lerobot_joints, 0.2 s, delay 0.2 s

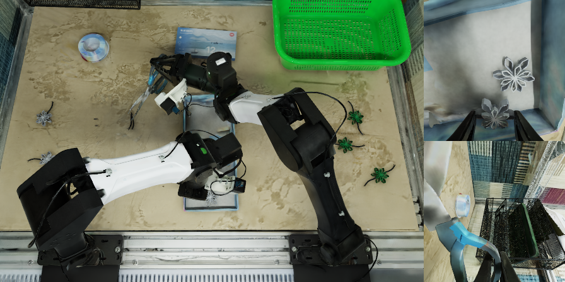R joints 35 139 83 55 -35 -94, 452 131 130, 34 94 -1, -6 3 100, 8. L joints -60 106 68 -53 -1 41, 157 27 38, -3 2 -100, -98 19 3, 46. Camera 1 -2 870, 31 -1 -95, 0 -100 1
{"right_j1.pos": 35.5, "right_j2.pos": 138.7, "right_j3.pos": 83.3, "right_j4.pos": 55.1, "right_j5.pos": -35.2, "right_j6.pos": -94.4, "right_grip.pos": 8, "left_j1.pos": -60.3, "left_j2.pos": 106.3, "left_j3.pos": 68.4, "left_j4.pos": -53.5, "left_j5.pos": -0.6, "left_j6.pos": 40.9, "left_grip.pos": 49}

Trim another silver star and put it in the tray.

{"right_j1.pos": 35.5, "right_j2.pos": 138.7, "right_j3.pos": 83.2, "right_j4.pos": 55.1, "right_j5.pos": -35.0, "right_j6.pos": -94.4, "right_grip.pos": 0, "left_j1.pos": -60.0, "left_j2.pos": 107.2, "left_j3.pos": 66.1, "left_j4.pos": -49.5, "left_j5.pos": -2.0, "left_j6.pos": 40.1, "left_grip.pos": 48}
